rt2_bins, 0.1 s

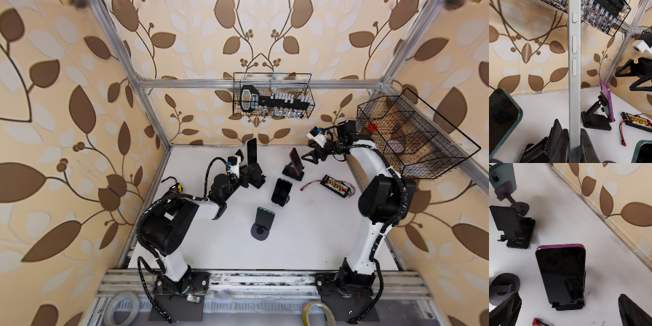R 512 -236 196, 43 65 -62, 83 -56 -1, 91. L 418 50 192, 80 -60 0, -57 -77 30, 8. Camera -58 64 798, 64 1 -77, 1 -100 0

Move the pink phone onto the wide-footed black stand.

0 128 128 128 128 128 128 3 128 128 128 128 128 128 255
